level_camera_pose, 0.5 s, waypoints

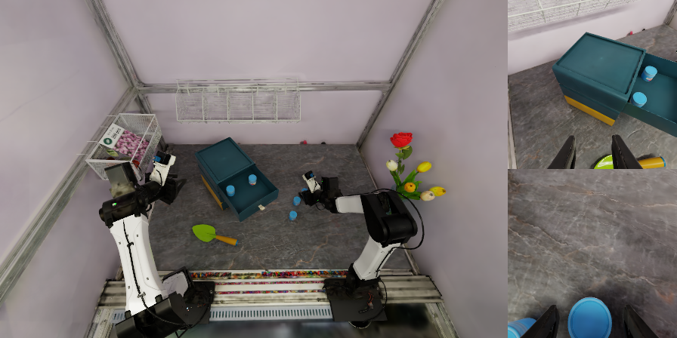R 258 859 547, -38 67 64, 86 0 50, 54. L -245 560 402, 40 51 76, 89 -1 -46, 34. Camera 891, 1 78 62, 100 -1 0
R564715387462567564586500550054 L439640350540551576589499454034

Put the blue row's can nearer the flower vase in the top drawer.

R564714387462567564586500550026 L439640351540551576589499454034
